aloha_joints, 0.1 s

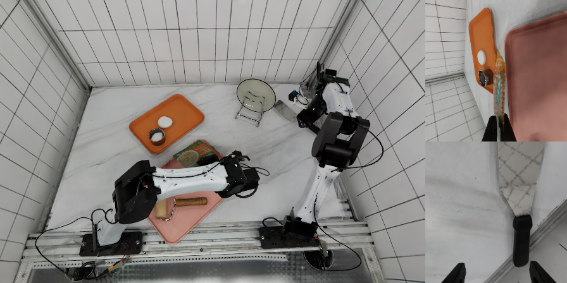R joints -19 126 111 -64 -1 -60, 444 -454 93, 16 -5 -99, 64 -75 14, 67. L joints -73 124 100 -81 -56 -21, 243 -13 140, 75 36 -56, -48 -29 -83, 3. Camera -103 -25 847, 52 -3 -86, -4 -100 1
[-1.282, 2.159, 1.747, -1.418, -0.974, -0.358, 0.03, -0.337, 2.204, 1.932, -1.123, -0.013, -1.044, 0.73]

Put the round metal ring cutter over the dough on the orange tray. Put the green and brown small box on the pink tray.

[-1.326, 2.184, 1.764, -1.410, -0.983, -0.383, 0.00, -0.360, 2.315, 2.139, -1.267, 0.029, -1.074, 0.69]
